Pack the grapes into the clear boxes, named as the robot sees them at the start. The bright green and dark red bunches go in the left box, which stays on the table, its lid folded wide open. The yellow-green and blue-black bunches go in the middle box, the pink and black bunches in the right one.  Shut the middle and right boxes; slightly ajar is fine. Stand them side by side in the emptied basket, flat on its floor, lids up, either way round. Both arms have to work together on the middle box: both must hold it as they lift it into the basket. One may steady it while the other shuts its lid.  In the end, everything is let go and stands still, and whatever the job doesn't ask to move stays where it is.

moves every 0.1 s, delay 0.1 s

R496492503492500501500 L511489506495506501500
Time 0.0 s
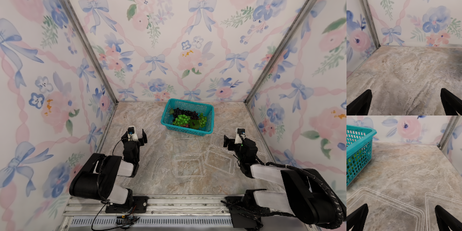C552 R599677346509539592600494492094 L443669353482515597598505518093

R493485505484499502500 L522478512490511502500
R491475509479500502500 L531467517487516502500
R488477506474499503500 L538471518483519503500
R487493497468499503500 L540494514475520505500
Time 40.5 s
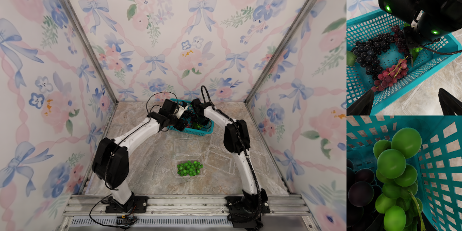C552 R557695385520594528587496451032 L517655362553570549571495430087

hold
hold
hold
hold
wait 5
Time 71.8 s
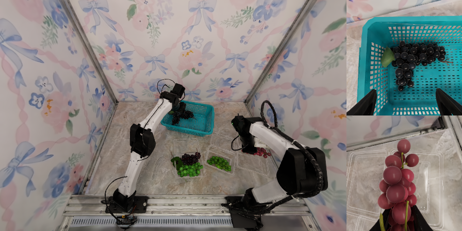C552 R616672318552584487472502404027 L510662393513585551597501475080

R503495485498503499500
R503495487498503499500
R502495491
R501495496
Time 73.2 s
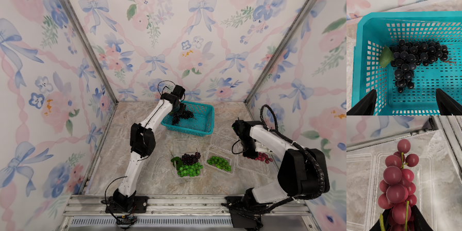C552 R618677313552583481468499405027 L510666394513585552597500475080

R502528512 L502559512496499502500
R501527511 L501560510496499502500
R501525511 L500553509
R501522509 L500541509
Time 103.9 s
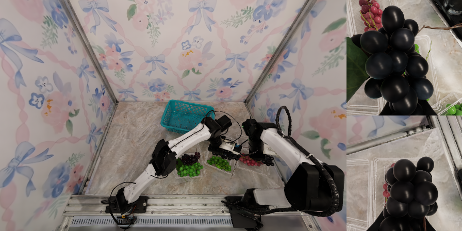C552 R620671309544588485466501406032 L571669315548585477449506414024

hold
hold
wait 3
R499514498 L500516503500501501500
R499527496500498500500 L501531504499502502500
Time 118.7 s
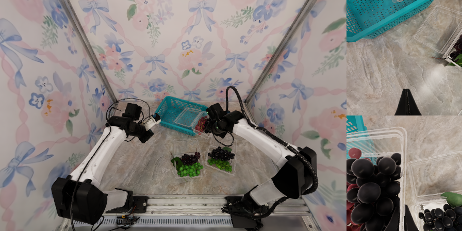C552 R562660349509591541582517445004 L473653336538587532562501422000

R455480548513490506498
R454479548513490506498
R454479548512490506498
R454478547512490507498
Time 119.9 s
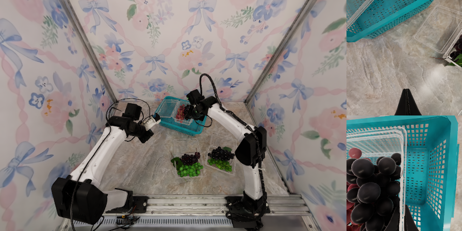C552 R535660376494588546592523469004 L473653336538587532562501422000

R478484520508496505498
R480484517508497505498
R481483517508497505498
R480481518508498505498
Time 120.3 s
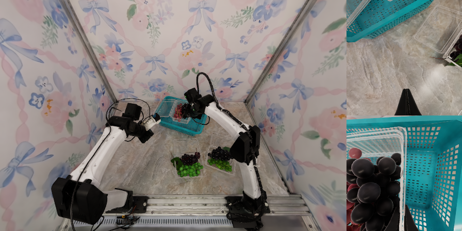C552 R532660378492589546593522472004 L473653336538587532562501422000

R480481519509498505498
R481482517508498505498
R485484514508499505498
R487484512508499505498
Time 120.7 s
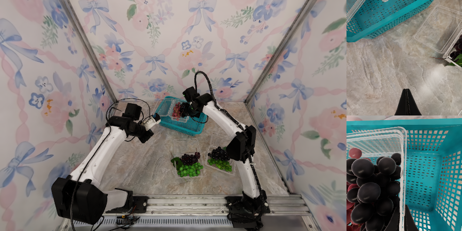C552 R530660380491588546594523474004 L473653336538587532562501422000

R488484512508500505498
R488484512508500505498
R488483512508500506498
R488484512508500506498
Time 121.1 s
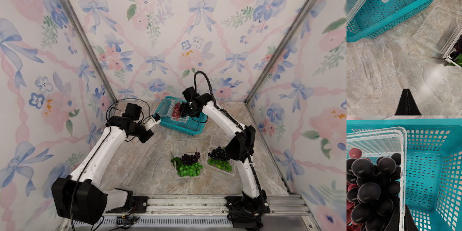C552 R529660380491588546594523475004 L473653336538587532562501422000

R490485511507500505498
R493487509506500504498
R496491506504501503498
R498497503
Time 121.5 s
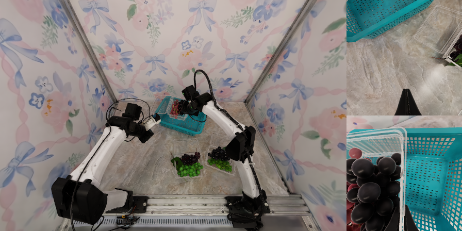C552 R527657383488585551593528477004 L473653336538587532562501422000

hold
hold
hold
hold
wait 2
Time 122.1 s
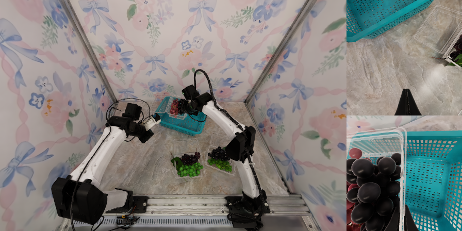C552 R526656383487584552593529477004 L473653336538587532562501422000

hold
hold
hold
hold
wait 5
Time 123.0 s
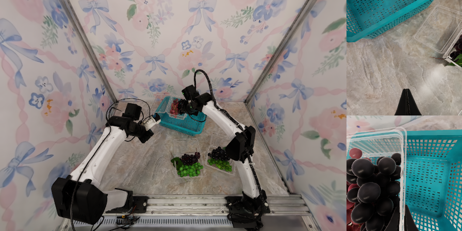C552 R526656383487584552593529477004 L473653336538587532562501422000

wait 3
R491507505502502502498
R481514509504505504498
R471521514506507505498
R465526519507509507498
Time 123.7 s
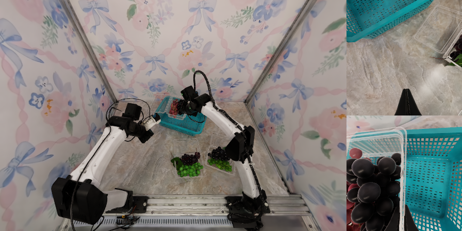C552 R523657384487583554592531475004 L473653336538587532562501422000

R468536520506509506498
R474538521505509505498
R483536519503507503498
R490536517502506501498
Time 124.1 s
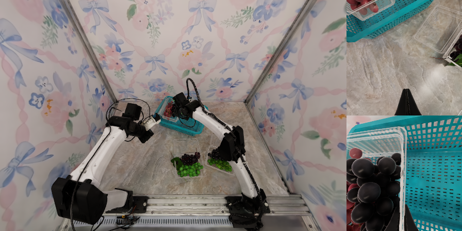C552 R515669386488582556589534470004 L473653336538587532562501422000

R494538514500504499498
R496539512499503498498
R497537509498502498498
R498536507497501497498
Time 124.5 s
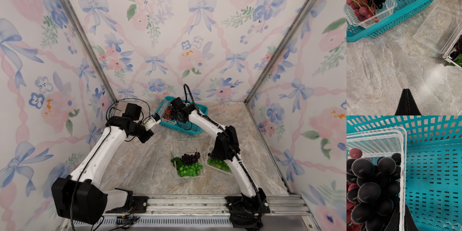C552 R513681388490583555588532466004 L473653336538587532562501422000

R499532506498501497498
R499526506498500498498
R500519504
R499513505
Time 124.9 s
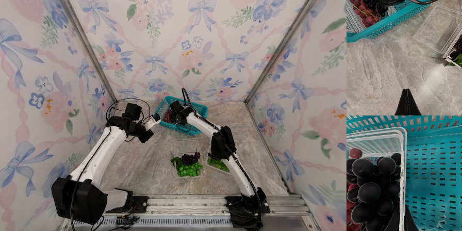C552 R513689388493585552589529465004 L473653336538587532562501422000

R499509505
R499509505
R499509505500500499518
R500509505500500499518
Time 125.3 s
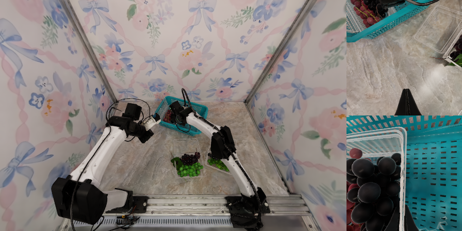C552 R513689388493585552589529465007 L473653336538587532562501422000

R500509505500500499513
R501512503
R502513502
R502510501
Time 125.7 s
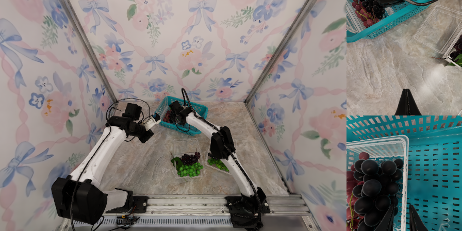C552 R512690389492585553589530465020 L473653336538587532562501422000

R504497498 L495500514501502499500
R506486496 L489500528503504499500
R507479494 L485500539505506498500
R509466490 L485499545506508498500
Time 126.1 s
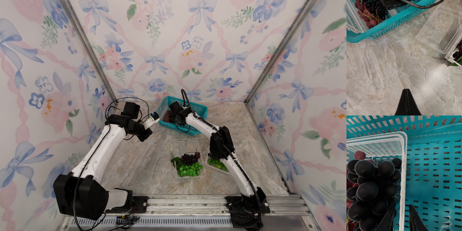C552 R512691389493585552589529465020 L471653340539586532562501422000

R512454486 L487497546508510498500
R513444484501500501500 L489495546508510498500
R515436483 L489496545508510497500
R516436481 L488497544508510497500
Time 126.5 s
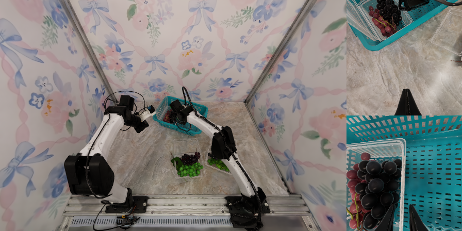C552 R514681387492584553589530465020 L465653355543584534557504418000

R517440480501500500500 L487498543507510497500
R515457481 L492499531506508498500
R518464473497500499500 L493499530505508498500
R522469463494500499500 L492500531505508498500
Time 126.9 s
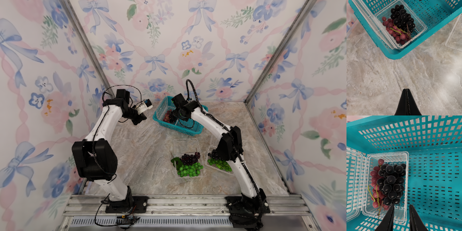C552 R516668384491583555588532466020 L461653366546581536551508415000

R524470454492499499500 L487499540505509497500
R523469450491499501500 L486504541504509497500
R519471447491498503500 L488506538504509497500
R518477444490498503500 L490506536504509497500
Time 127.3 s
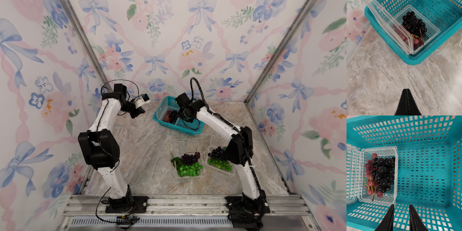C552 R523662373492586550589529464020 L456652381550578539546514412000

R512484455491498502500 L495505523502508497500
R514487456490498502500 L499507525503508496500
R517489454490498502500 L504511527504509496500
R524490445488498502500 L506514536506509496500
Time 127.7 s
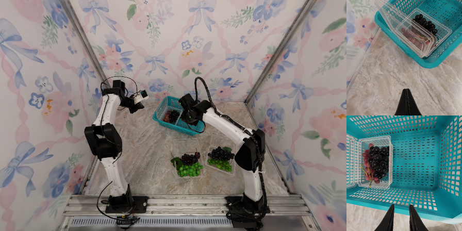C552 R527660363491590544589527463020 L455652390554574540540519410000

R519486455491499502500 L505515526503507496500
R521486458491498503500 L512518523504507496500
R526491458490498503500 L519517522505508496500
R534499452487498501500 L524518530509509495500
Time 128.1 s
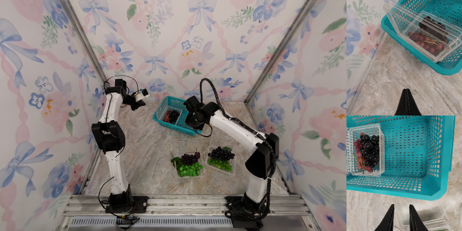C552 R531657354489592539589527463020 L456655398557571540536522410000

R528496461490498501500 L521515526508508496500
R532497467491498502500 L523518526508508496500
R536501467490497502500 L524516528510508496500
R543505464489496501500 L527517533512508496500
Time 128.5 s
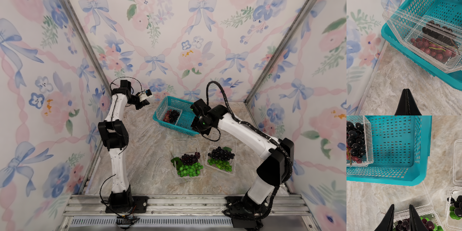C552 R539657345488594531589524460020 L462660405562567541531528409000

R533501470491496501500 L523516525509507496500
R531500469492495502500 L515513516506505497500
R533502468491495502500 L507507509504503498500
R541506463489495502500 L504502506503502498500
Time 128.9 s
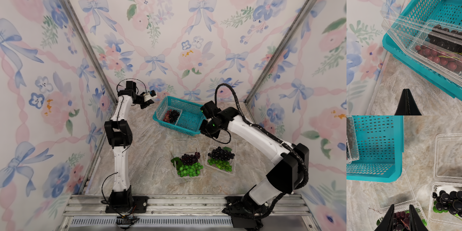C552 R551660339487596524589522459020 L468663411566562543526534410000

R533502470491496502500 L502504505
R531503468491495502500 L502505504
R531505465490494502500 L502505504
R538508460489494502500 L501506503
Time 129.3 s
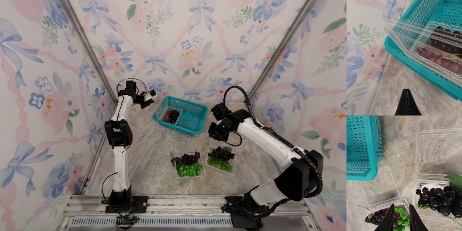C552 R561662334486597518589521459020 L469662411567561543526536410000

R531504466491495502500 L501506502
R529503466491494502500 L500505501
R530504464490494503500 L500502500
R536508459488494503500
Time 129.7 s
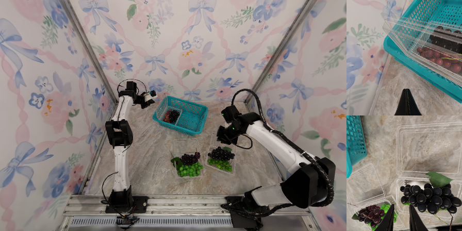C552 R572663329485598513589519458020 L469664412567561542525535410000

R528505464489495502500
R525504463490493503500
R526505462490493504500
R532507459489494504500
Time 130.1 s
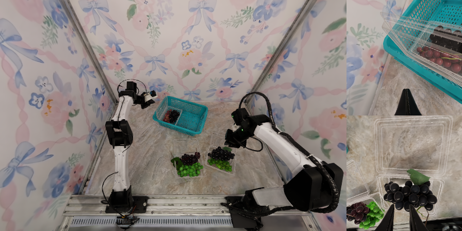C552 R582665325485599507589516458020 L469664412567560542525535410000

R525504463490495504500
R518503465491493504500
R513502467491493504500
R512502468492494505500
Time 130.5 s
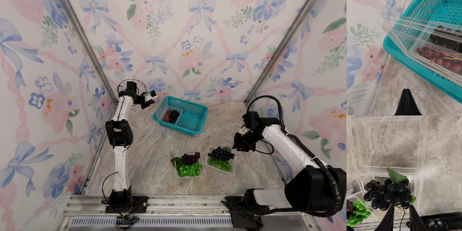C552 R593668319485599501590514458020 L469664412567560542525535410000

R510501469492495505500
R506501470492496505500
R503500472493496505500
R501500473493497504500
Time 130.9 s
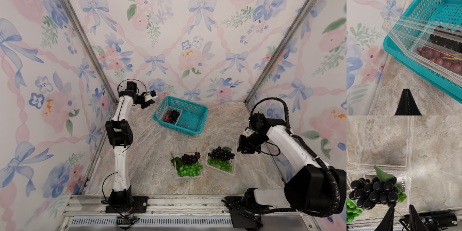C552 R598669317485599498591513460020 L469664412567560542525535410000

R501500474493497504500
R500500474493497504500
R501500474493498504500
R499500475493498504500
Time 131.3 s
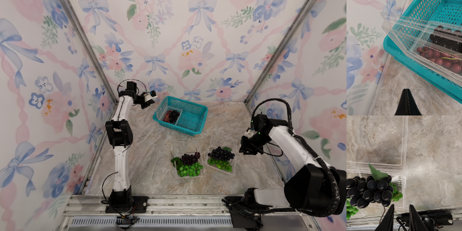C552 R600669315485599496591513461020 L469664412567560542525535410000

R497500477494498504500
R495500478494498504500
R494500478494499504500
R494499478494499504500
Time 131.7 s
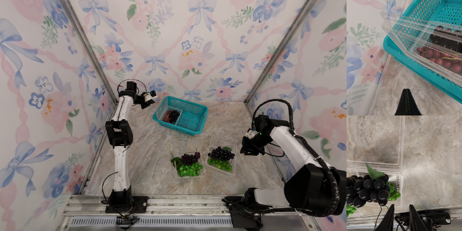C552 R601669315484599496591513461020 L469664412567560542525535410000

R494499479494499504500
R494498482495499504500
R494497488497500503500
R496498493
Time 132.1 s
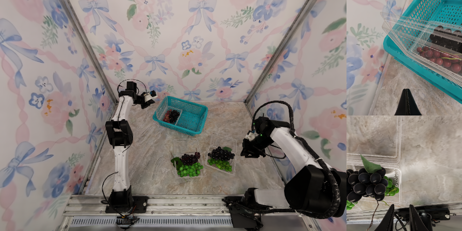C552 R600669310482598491591513461020 L469664412567560542525535410000

R497499497
hold
hold
hold
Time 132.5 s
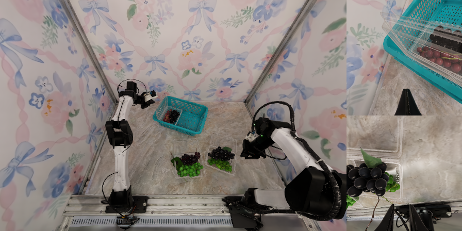C552 R599669309481598490591514461020 L469664412567560542525535410000

hold
R499506502 L513495496498500500500
R498512502 L527490491496501499500
R499512503 L528489490496500499500
R498514507502500499505 L537487486494501499500
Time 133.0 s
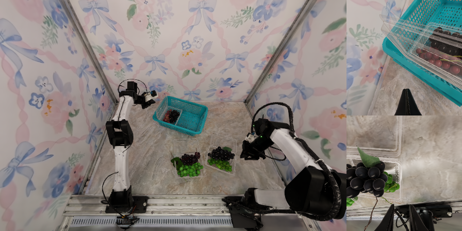C552 R599671308481597489591514461020 L472664411568561541525534409000

R498515509503500499505 L539486484493500500500
R497514509 L530489488493498500500
R497515509 L531495486492498501500
R497516510 L533498485490497501500
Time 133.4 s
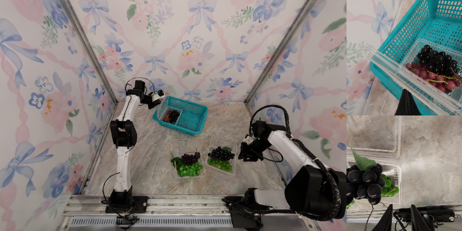C552 R598675308481598490591514462024 L485661406570562535523527407000

R497515509 L527500487491497502500
R497516509 L531508485489498502500
R497517510 L531514485489498503500
R498516508 L525514488490497503500
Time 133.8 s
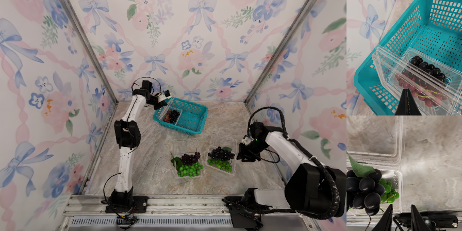C552 R598679309481598490591514462024 L495662402570565530523519405000

R498517508 L525522489489497504500
R498517509 L523531490488497504500
R497516508 L519533492489497505500
R497516508 L515539494490497504500
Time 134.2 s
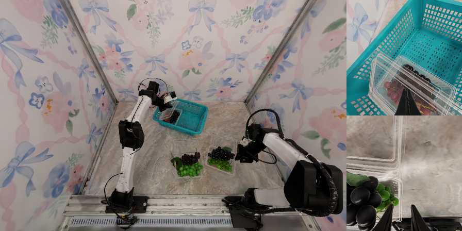C552 R597683309481598490591514462024 L504664398569568526523514404000

R497515508 L511545495490497504500
R498514508 L508547497491498504500
R498512508 L506539499493498504500
R498511507 L506535502496498503500
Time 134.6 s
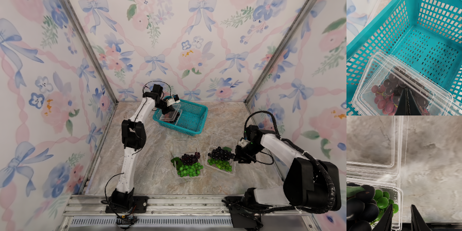C552 R597687310481598490591514462024 L506670396567571522523508403000

R498511507 L505535501496498503500
R498511506 L505535500496499503500
R498511506 L504529501497499503500
R498510506 L505527502
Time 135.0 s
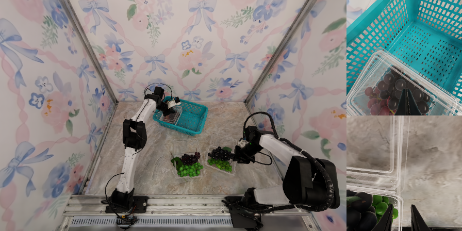C552 R597689310481598490591514462024 L507674396567572521524507403000

R497510505 L504530501497499502500
R498508505 L504530500497499502500
R498507505 L503527500497499502500
R499505505 L502523499497499503500
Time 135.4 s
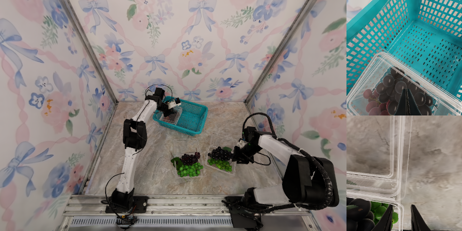C552 R596690310481598491591514462024 L508677396567571522524508403000

R499504504 L502521498497499503500
R499504503 L502521498496499503500
R498504503 L501520498496499503500
R499504503 L500517498496499502500
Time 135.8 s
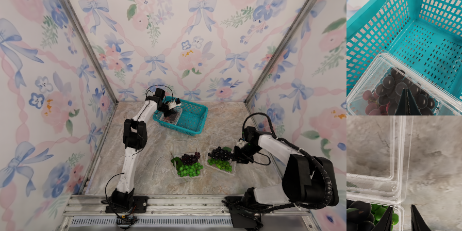C552 R596691311481598491591514462024 L509678396566572522524508403000

R499502502 L500515498497500502500
L499507499
L498504499
L498504499
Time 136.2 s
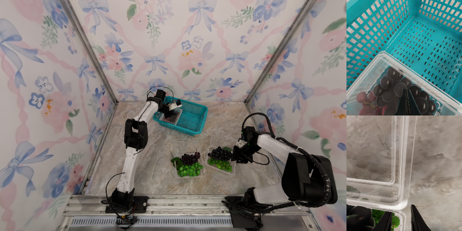C552 R596691311481598491591514461024 L509681396566573521524506403000

L498504499
L498504499
L498504499
L498504499
L498504499
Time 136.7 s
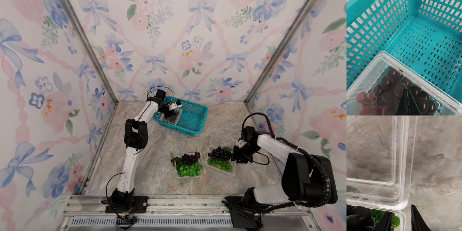C552 R596691311481598491591514461024 L509681396565573521524506403000

L499504499
L499504499
L499504499
L499503499
L499503499
L499503499
R500500500500500500476 L499503499
R500500500500500500476 L499503499
R500500500500500500492 L499503499
L499503499
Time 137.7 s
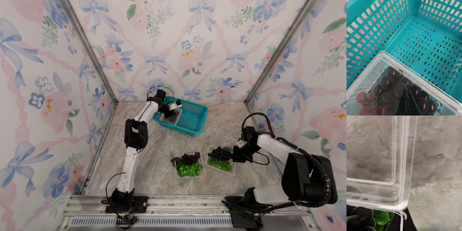C552 R596691311481598491591514461002 L509681396565573521524506403000

L499503499
L499503499
R511500498500507500500 L499488499
R521500496500515500500 L499473498
R523500496500516500500 L499470498
R520499495500516499500 L495457497503500498500
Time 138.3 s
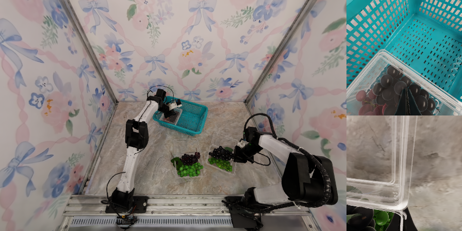C552 R599691311478597493587516452002 L508681396563576519525503403000

R514499494500515498500 L493443498507501495500
R512499493500517498500 L491431499511501493500
R510499494500513498500 L494429503513501493500
R508499496500510498500 L497428504514501492500
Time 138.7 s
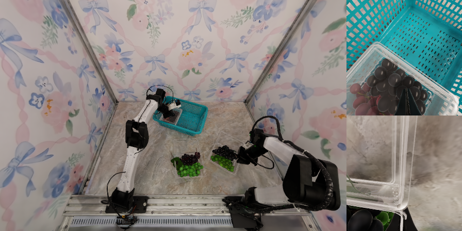C552 R602691309478597496579516441002 L505679393561578516525500403000

R505499496500512498500 L505424495514497491514
R505499494500517499500 L512419485513493490506
R505499494500515499500 L512423489513493491500
R505499495499510499500 L513425504517496490500
